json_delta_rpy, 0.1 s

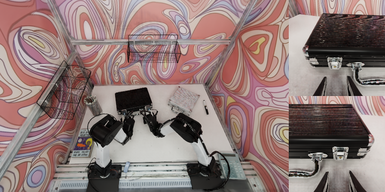R 406 35 28, 90 21 -37, 23 -97 1, 34. L 371 207 35, 91 21 -35, 23 -97 1, 33. Camera -125 62 892, 64 -1 -77, -2 -100 0

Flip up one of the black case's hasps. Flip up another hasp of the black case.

{"right": {"position": {"x": 3.8, "y": 0.6, "z": -1.2}, "rotation": {"roll": -0.1, "pitch": 0.2, "yaw": 0.0}, "grip": 0.35}, "left": {"position": {"x": 3.6, "y": 1.9, "z": -2.5}, "rotation": {"roll": 0.3, "pitch": 0.3, "yaw": 0.2}}}
